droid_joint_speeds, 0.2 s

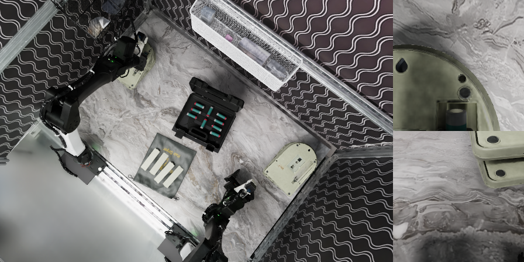R joints -2 97 22 46 2 8, 384 -323 35, 87 -7 -50, -13 -99 -10, 93. L joints 8 117 85 -20 -1 -2, 522 386 84, 60 11 -79, 19 -98 0, 13. Camera 309 -103 1096, 10 8 -99, 64 -77 0

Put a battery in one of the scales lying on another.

[0.00, 0.00, 0.00, 0.00, 0.00, 0.00, 0.00, 0.00, 0.00, 0.00, 0.00, 0.00, 0.00, 0.93]
